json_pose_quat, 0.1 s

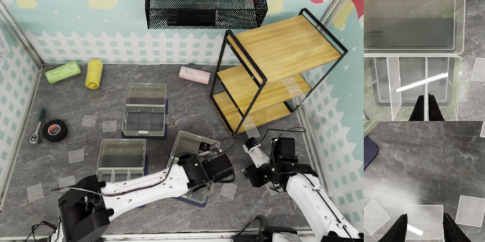R 237 -289 44, 31 18 -93, 43 -90 -3, 47. L 199 -83 77, 25 -9 -96, -31 -95 1, 7. Camera -5 -3 863, 47 -5 -88, -2 -100 4
{"right": {"position": [0.237, -0.289, 0.044], "rotation": [0.055, -0.959, -0.215, -0.176], "gripper": 0.047}, "left": {"position": [0.199, -0.083, 0.077], "rotation": [0.025, 0.978, -0.157, 0.134], "gripper": 0.007}}

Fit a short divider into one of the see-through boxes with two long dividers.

{"right": {"position": [0.251, -0.289, 0.066], "rotation": [0.053, -0.951, -0.219, -0.210], "gripper": 0.042}, "left": {"rotation": [0.024, 0.978, -0.157, 0.135], "gripper": 0.000}}
